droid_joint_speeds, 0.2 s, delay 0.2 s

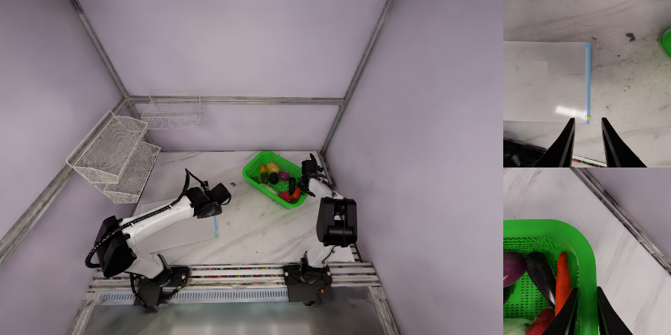R joints -5 96 64 -33 16 32, 382 -377 98, 36 -32 -87, -64 -77 2, 24. L joints -49 86 69 -62 -22 -61, 246 119 151, 40 11 -91, 24 -97 -1, 33. Camera -122 -47 911, 63 -3 -78, -2 -100 2

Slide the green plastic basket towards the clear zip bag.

[0.00, -0.05, -0.02, -0.03, 0.01, 0.04, 0.85, 0.00, 0.00, 0.00, 0.00, 0.00, 0.00, 0.65]
